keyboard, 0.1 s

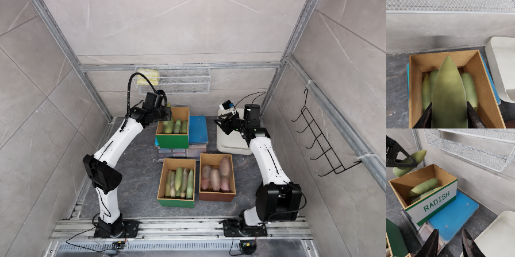R 117 590 535, -67 37 64, 69 0 73, 30. L -148 613 604, 25 66 71, 97 -16 -19, 37. Camera 913, -1 78 63, 100 2 0

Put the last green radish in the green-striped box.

R> x1 L> d12 f10 w3 k1 x37
